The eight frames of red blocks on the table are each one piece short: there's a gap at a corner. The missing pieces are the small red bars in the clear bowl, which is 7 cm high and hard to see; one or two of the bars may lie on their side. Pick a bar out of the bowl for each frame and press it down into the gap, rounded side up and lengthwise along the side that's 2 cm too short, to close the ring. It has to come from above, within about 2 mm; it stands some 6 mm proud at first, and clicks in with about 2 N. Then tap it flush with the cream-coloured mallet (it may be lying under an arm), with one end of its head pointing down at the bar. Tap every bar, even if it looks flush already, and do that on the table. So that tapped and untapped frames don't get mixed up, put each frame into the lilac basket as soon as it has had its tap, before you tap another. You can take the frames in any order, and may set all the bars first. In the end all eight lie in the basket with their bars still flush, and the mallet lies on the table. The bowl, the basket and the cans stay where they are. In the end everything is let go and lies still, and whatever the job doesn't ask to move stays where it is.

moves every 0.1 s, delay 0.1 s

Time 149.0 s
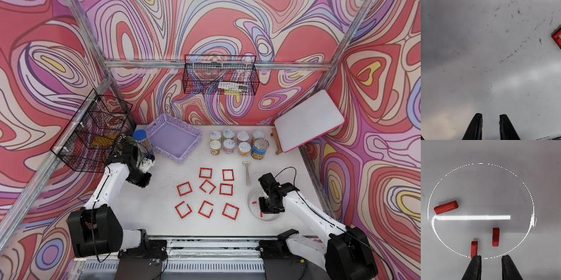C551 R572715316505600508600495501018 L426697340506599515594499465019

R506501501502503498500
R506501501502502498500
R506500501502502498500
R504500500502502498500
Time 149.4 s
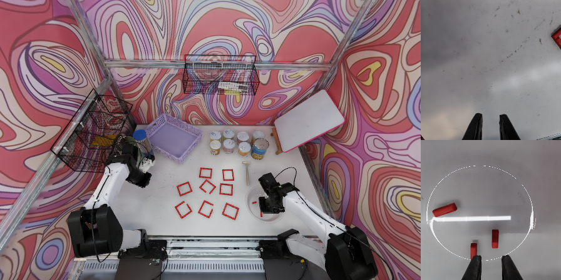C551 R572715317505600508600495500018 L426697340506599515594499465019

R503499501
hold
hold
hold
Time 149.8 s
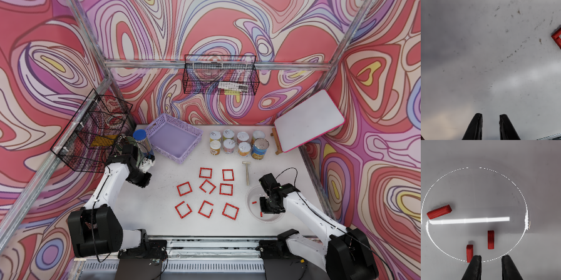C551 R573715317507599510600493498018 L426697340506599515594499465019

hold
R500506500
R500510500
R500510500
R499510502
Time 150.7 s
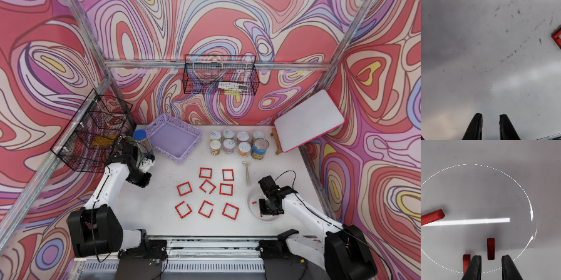C551 R573719317507599510600493498018 L426697340506599515594499465019

R499509502
R499507502
R499504501
R499502501
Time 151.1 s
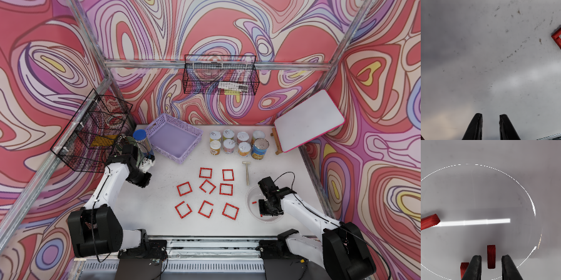C551 R574722317507599510600493497018 L426697340506599515594499465019

hold
hold
hold
hold
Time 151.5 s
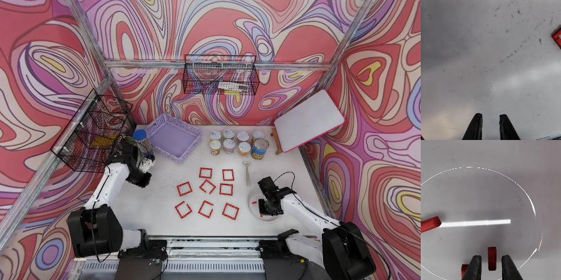C551 R573722317507599511600493497018 L426697340506599515594499465019

hold
hold
hold
hold
R500500500499499500482
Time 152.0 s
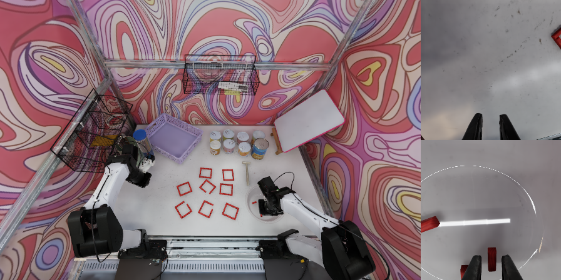C551 R573722317507599510600493497018 L426697340506599515594499465019

R500500500499499500482
R500500500500499500495
R500499500500499500495
R500499500500499500495
R500500500
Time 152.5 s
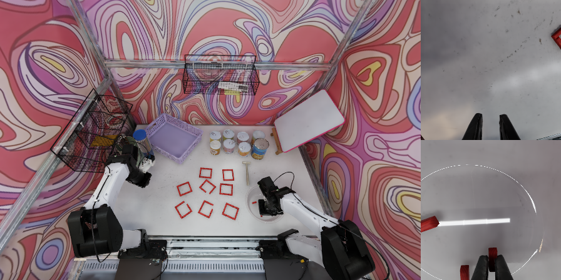C551 R573722317507599509600493498006 L426697340506599515594499465019

hold
R500500500
hold
R499492500500501500495
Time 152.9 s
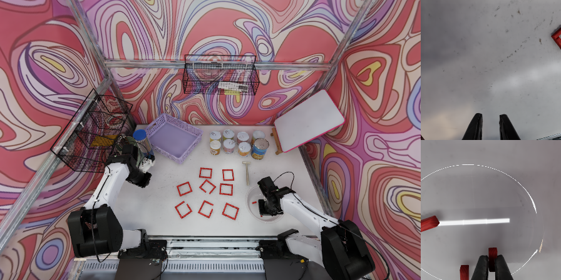C551 R574722317507599509600493499006 L426697340506599515594499465019

R499485500
R495471501500503501495
R491459503501505501495
R479451502501508501495
R469449497499510501495
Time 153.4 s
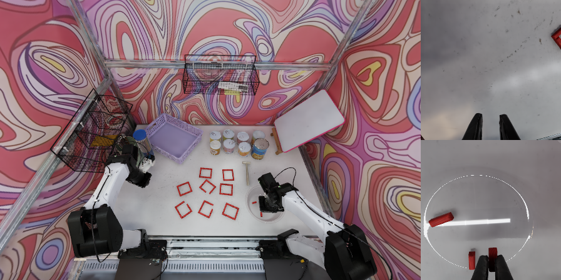C551 R572714319506599511600494497006 L426697340506599515594499465019

R464460493498511500495
R465473492497513498495
R468484492496514497495
R467490496498514497495
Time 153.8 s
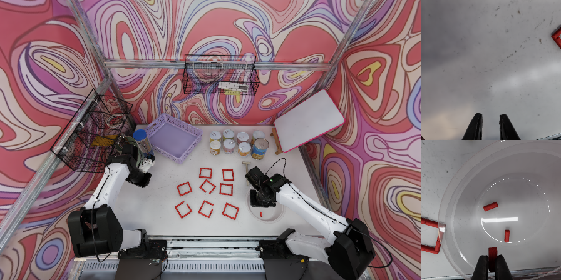C551 R558702319505599511600496494006 L426697340506599515594499465019

R464491500500514498495
R462494501501513499495
R461497502501512499495
R460501503502512499495
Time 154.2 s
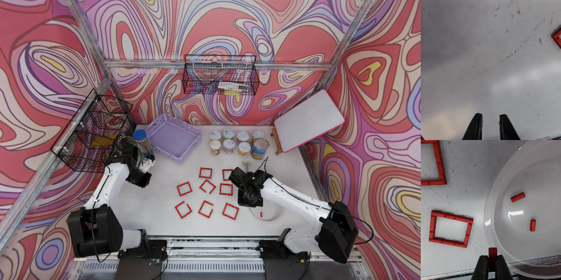C551 R545700319507599508599494486006 L426697340506599515594499465019

R460503503502511500495
R459506503502511500495
R458507504503511501495
R457508505503510501495
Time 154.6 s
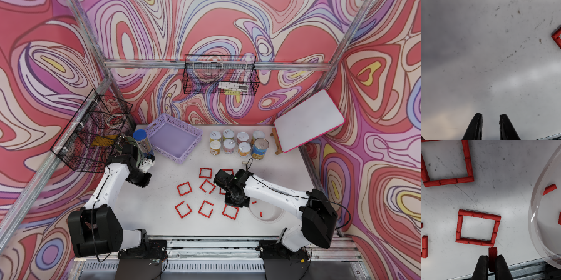C551 R533703319509599507598492479006 L426697340506599515594499465019

R457512504503510501495
R458514504503510501495
R461514503502510501495
R471510503502508501495
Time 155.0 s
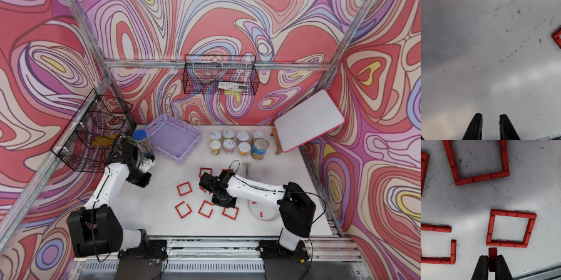C551 R520708320510599507596492473006 L426697340506599515594499465019

R477510502502508502495
R482510500502508502495
R483512500501507501495
R483511500501506501495
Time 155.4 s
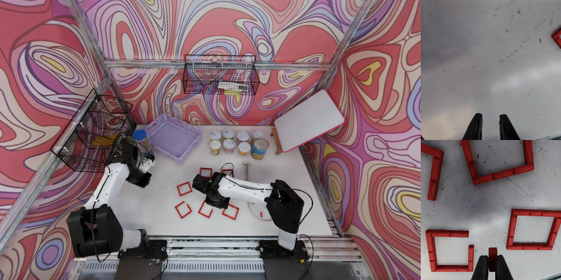C551 R514712321510599507594493467006 L426697340506599515594499465019

R485509500501505501495
R486507499501505501495
R487506498501504501495
R488506498501504501495
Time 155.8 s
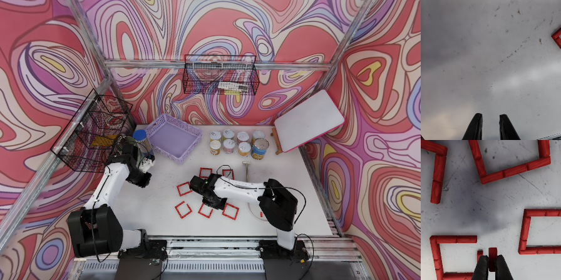C551 R511715321510599507593493463006 L426697340506599515594499465019

R488507498501504501495
R489506498501504501495
R491504498500503500495
R493502498
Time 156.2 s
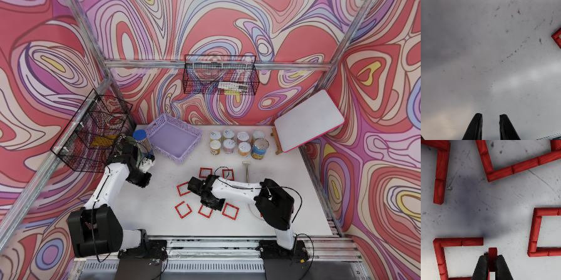C551 R509717321510599508592494461006 L426697340506599515594499465019

R494500498
R496500497
R497500497
R498501497
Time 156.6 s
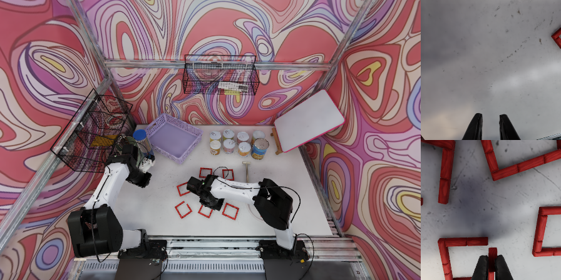C551 R508717322509599508592495460006 L426697340506599515594499465019

R500500498
R501500498
R502500499
hold
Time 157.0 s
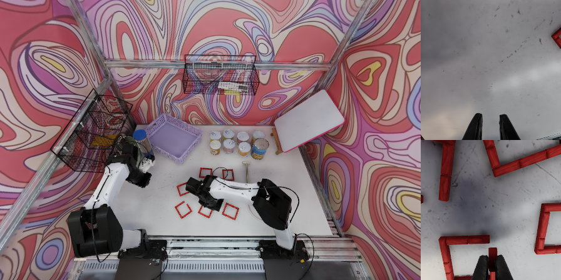C551 R507717321510599508591494459006 L426697340506599515594499465019

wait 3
R500503500
R500506499
R500508499
R500507499
R501506499
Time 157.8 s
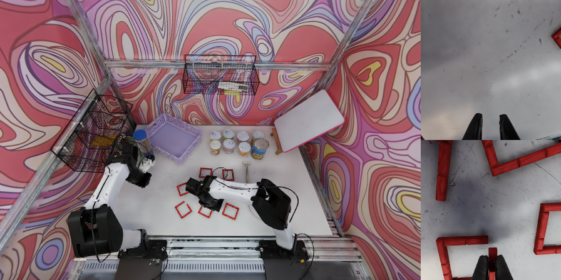C551 R507718321510599507591493459006 L426697340506599515594499465019

R501505499
R502505499
R502505499
R502505499
